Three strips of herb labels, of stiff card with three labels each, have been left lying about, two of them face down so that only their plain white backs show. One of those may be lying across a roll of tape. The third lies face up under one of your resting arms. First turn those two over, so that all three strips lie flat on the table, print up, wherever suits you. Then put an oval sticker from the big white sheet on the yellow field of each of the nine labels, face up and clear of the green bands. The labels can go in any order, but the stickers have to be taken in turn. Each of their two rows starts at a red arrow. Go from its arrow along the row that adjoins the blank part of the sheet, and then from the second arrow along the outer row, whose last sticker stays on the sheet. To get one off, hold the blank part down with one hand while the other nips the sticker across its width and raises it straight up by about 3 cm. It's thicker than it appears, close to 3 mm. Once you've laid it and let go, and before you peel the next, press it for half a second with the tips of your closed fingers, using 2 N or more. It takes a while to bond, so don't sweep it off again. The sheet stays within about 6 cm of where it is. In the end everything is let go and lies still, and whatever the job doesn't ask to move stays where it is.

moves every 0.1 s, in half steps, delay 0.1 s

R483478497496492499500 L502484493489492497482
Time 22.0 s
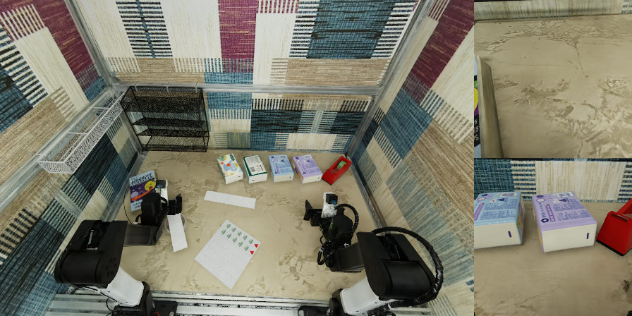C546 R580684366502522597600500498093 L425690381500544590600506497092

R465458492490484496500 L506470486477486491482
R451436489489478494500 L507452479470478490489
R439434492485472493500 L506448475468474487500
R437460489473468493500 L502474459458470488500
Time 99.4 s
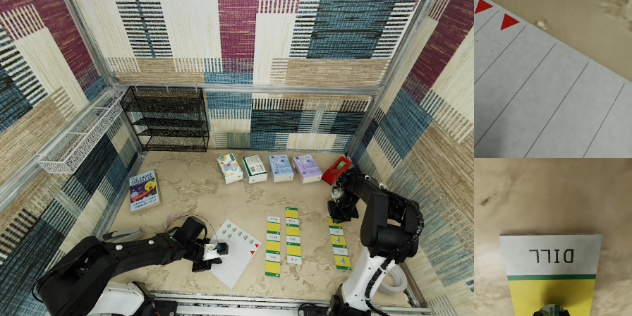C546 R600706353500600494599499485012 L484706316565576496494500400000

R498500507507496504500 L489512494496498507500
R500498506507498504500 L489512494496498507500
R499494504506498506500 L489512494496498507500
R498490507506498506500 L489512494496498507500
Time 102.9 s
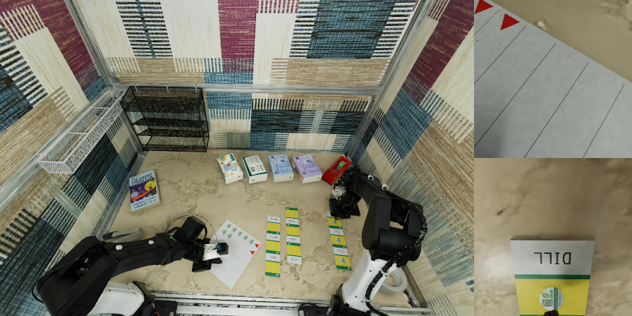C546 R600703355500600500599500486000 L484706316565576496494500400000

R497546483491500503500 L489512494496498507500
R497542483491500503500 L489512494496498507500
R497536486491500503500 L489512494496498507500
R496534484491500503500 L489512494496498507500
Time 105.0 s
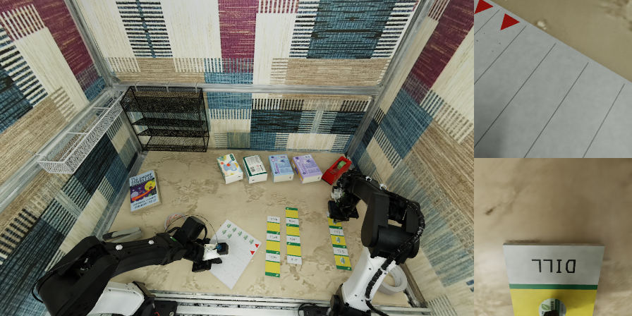C546 R600705354499600497599501486000 L484706316565576496494500400000

R475438494500504500523 L489512494496498507500
R446456485500508500523 L489512494496498507500
R422468480500512500516 L489512494496498507500
R408476483500514500500 L489512494496498507500
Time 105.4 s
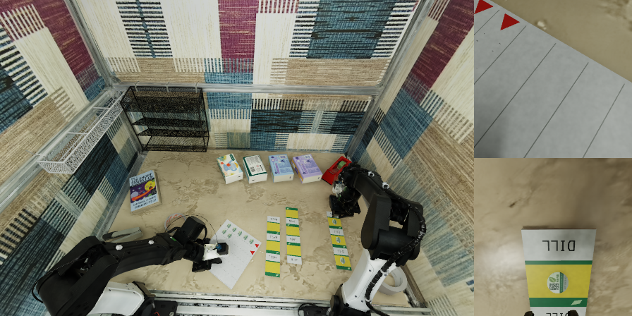C546 R597698355499600497599501484022 L484706316565576496494500400000

R410480485500518500500 L489512494496498507500
R415482485501522499500 L489512494496498507500
R417482486503524497500 L489512494496498507500
R418480487504524499500 L489512494496498507500
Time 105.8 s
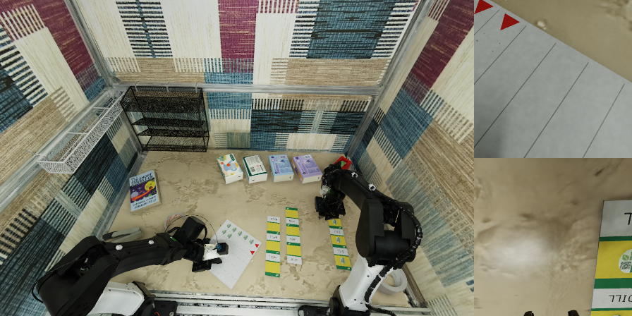C546 R583698352498600495598501481022 L484706316565576496494500400000

R420480489504524499500 L489512494496498507500
R421482488504524499500 L489512494496498507500
R421482488504524499500 L489512494496498507500
R418482487504522499500 L489512494496498507500
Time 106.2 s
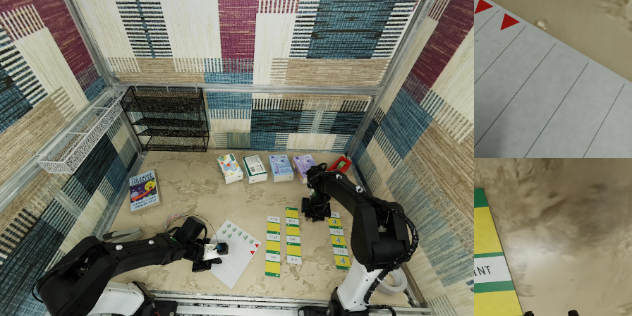C546 R569698351498600494597500474022 L484706316565576496494500400000

R420482489504522499500 L489512494496498507500
R420482489504522499500 L489512494496498507500
R421484490504524499500 L489512494496498507500
R420484492506524500500 L489512494496498507500
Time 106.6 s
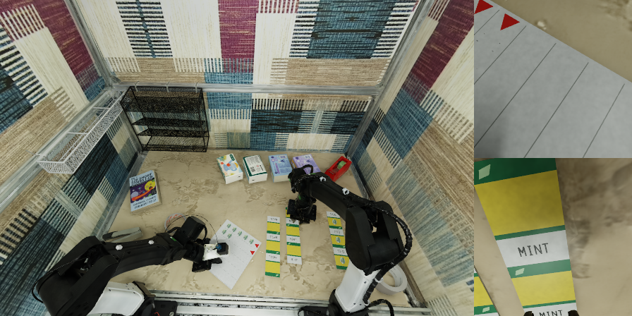C546 R556698348499600494595499468022 L484706316565576496494500400000

R418484496506524500500 L489512494496498507500
R417484500506522500500 L489512494496498507500
R415486502504522499500 L489512494496498507500
R415490499504522499500 L489512494496498507500
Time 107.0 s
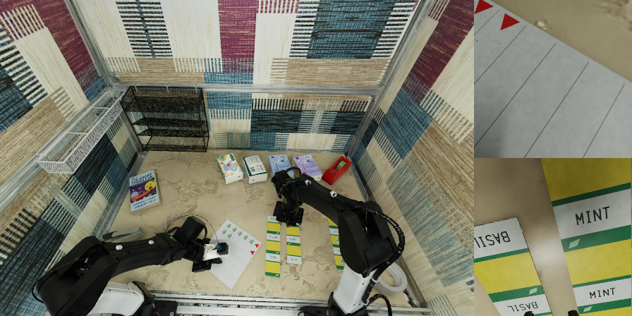C546 R543697346498600496592500462022 L484706316565576496494500400000

R417492495503522497500 L489512494496498507500
R418490496503522497500 L489512494496498507500
R419490497503522497500 L489512494496498507500
R419490497503522497500 L489512494496498507500
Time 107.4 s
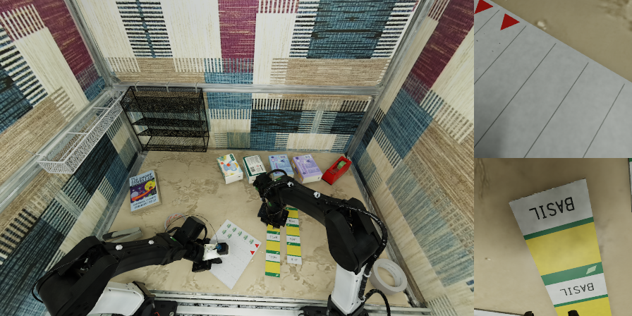C546 R529698345498600496590500456022 L484706316565576496494500400000

R421490493503522497500 L489512494496498507500
R420492492503520497500 L489512494496498507500
R421492490503520497500 L489512494496498507500
R421492490503520497500 L489512494496498507500
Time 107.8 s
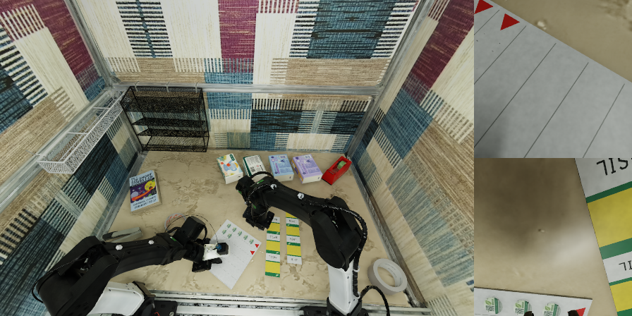C546 R515698344498600497587501450022 L484706316565576496494500400000

R421492490501520496500 L489512494496498507500
R421492490501520496500 L489512494496498507500
R422494489501518496500 L489512494496498507500
R427496488501516496500 L489512494496498507500
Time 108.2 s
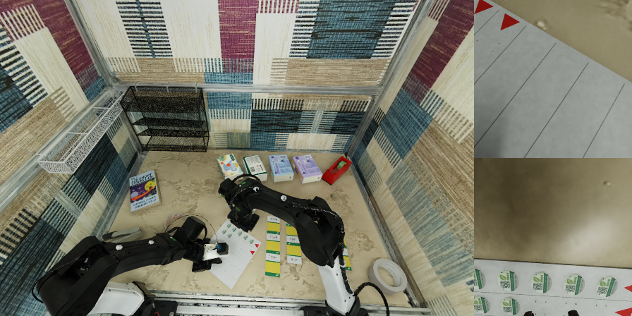C546 R501698343497600498583501445022 L484706316565576496494500400000

R453496489500512494500 L489512494496498507500
R465508492500510494500 L489512494496498507500
R475518491500508494500 L489512494496498507500
R472524494501506496500 L489512494496498507500
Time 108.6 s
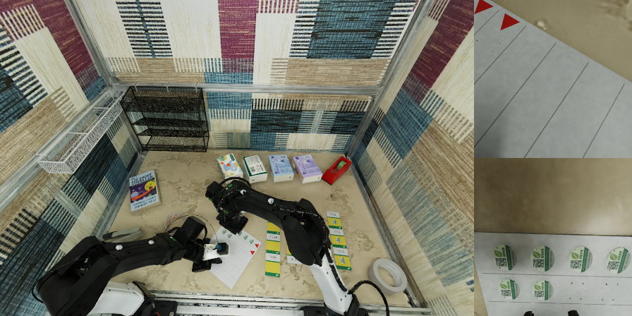C546 R493700342497600497581501441022 L484706316565576496494500400000

R477514494 L489512494496498507500
R480512500 L489512494496498507500
R486508505506502500500 L489512494496498507500
R489508505506502500500 L489512494496498507500
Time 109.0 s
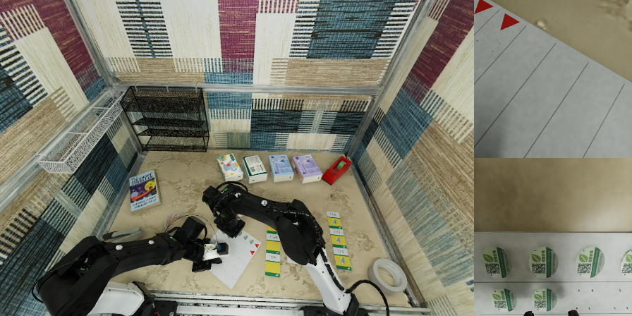C546 R491704341499600496580499441022 L484706316565576496494500400000

R491514503 L489512494496498507500
R496516501 L489512494496498507500
R499516499 L489512494496498507500
R501520496 L489512494496498507500
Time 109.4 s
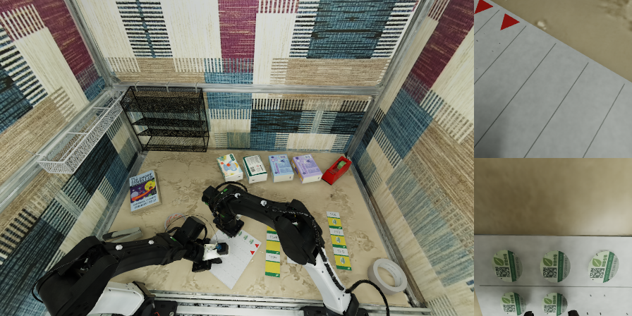C546 R490705342498600497580500441022 L484706316565576496494500400000

R503522494 L489512494496498507500
R503524494 L489512494496498507500
R503518494 L489512494496498507500
R501514496 L489512494496498507500
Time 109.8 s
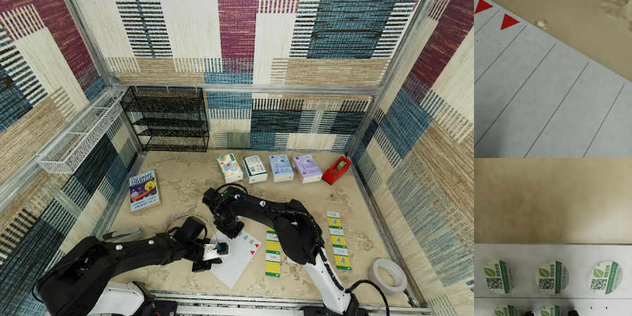C546 R490707341498600497580500441022 L484706316565576496494500400000

R500510497 L489512494496498507500
R500508497 L489512494496498507500
R500508497 L489512494496498507500
R500508497 L489512494496498507500
R501508496 L489512494496498507500
R500508497 L489512494496498507500
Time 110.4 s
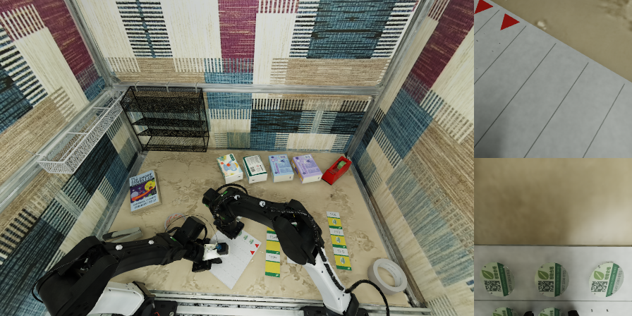C546 R490708341498600497580500440022 L484706316565576496494500400000

R501508496 L489512494496498507500
R501508499 L489512494496498507500
R501508499 L489512494496498507500
R500508497 L489512494496498507500
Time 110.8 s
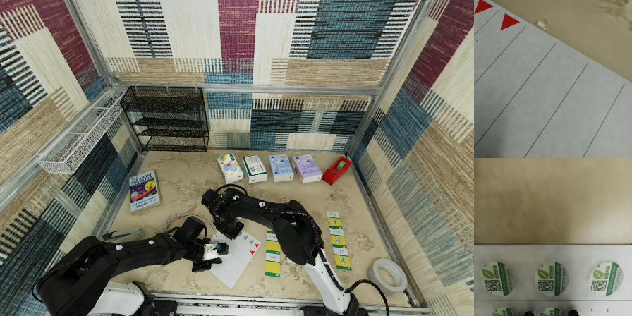C546 R490708341499600499580500440022 L484706316565576496494500400000

R501506499499500499486 L489512494496498507500
R500502500499500499486 L489512494496498507500
R501490499497500497493 L489512494496498507500
R504476499 L489512494496498507500
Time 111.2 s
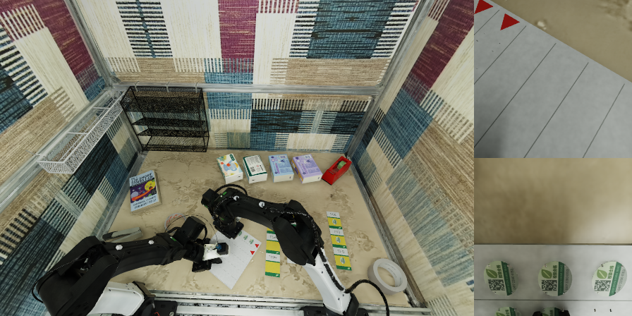C546 R490708342499600499580501440012 L484706316565576496494500400000

R501452499 L489512494496498507500
R500430500 L489512494496498507500
R499418501501500501505 L489512494496498507500
R499416501 L489512494496498507500
